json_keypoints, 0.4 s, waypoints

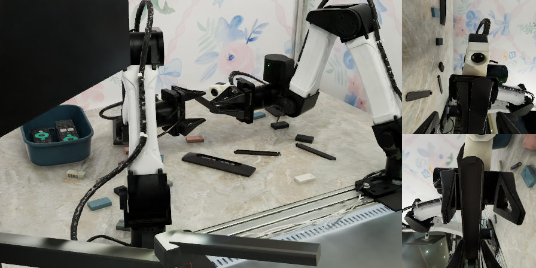R 314 -10 132, -3 100 0, 0 0 -100, 17. L 350 14 122, 6 -100 -2, 6 -2 100, 60. Camera -829 658 639, 80 -44 -40, -48 -88 1
{"right": {"points": [317.5, -130.3, 132.0, 314.4, -10.3, 150.0, 314.4, -10.4, 113.4]}, "left": {"points": [342.9, 133.8, 124.6, 352.3, 13.2, 161.5, 347.6, 14.8, 82.0]}}

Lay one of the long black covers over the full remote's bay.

{"right": {"points": [317.6, -130.3, 132.1, 314.4, -10.3, 146.8, 314.4, -10.4, 116.6]}, "left": {"points": [340.9, 132.0, 130.2, 346.0, 11.9, 169.7, 345.4, 12.3, 89.7]}}
